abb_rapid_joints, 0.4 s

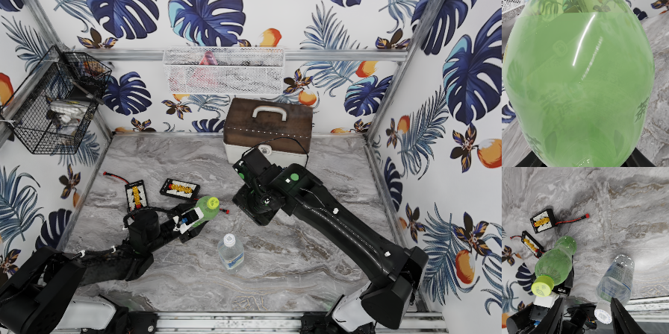R joints 47 86 94 -69 0 82, 242 -46 255, 32 35 -88, -50 -73 -47, 47. L joints -26 79 16 50 22 33, 297 93 127, 65 -72 -22, -73 -52 -45, 57. Camera -122 -60 885, 62 0 -78, 0 -100 0
T_ROB_R: MoveAbsJ [47.4,86.0,93.5,-68.9,0.1,82.0], vmax, fine, tool0;
T_ROB_R: g_MoveTo 46.7;
T_ROB_L: MoveAbsJ [-26.0,79.4,15.8,50.2,21.9,32.7], vmax, fine, tool0;
T_ROB_L: g_MoveTo 57.4;

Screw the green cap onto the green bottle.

T_ROB_R: MoveAbsJ [41.3,77.7,85.4,-72.8,0.3,67.9], vmax, fine, tool0;
T_ROB_R: g_MoveTo 47.7;
T_ROB_L: MoveAbsJ [-29.9,92.1,27.3,55.2,19.6,22.5], vmax, fine, tool0;
T_ROB_L: g_MoveTo 17.3;
